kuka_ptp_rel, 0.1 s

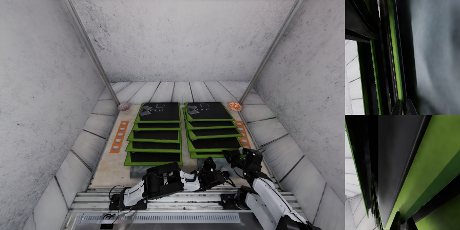R joints -15 48 9 -1 -35 67, 254 -271 71, 75 38 -53, -49 -22 -84, 9. L joints -80 128 69 24 -50 58, 219 -177 47, 85 -38 -35, -34 9 -93, 4. Camera -59 61 801, 66 0 -75, 0 -100 -1

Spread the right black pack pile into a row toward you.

R: PTP_REL {A1 -0.13, A2 0.05, A3 0.62, A4 -0.85, A5 -0.13, A6 0.18}
R: GRIP(0.0)
L: PTP_REL {A1 -0.47, A2 -0.14, A3 0.17, A4 -0.70, A5 -0.71, A6 -0.28}
L: GRIP(0.0)
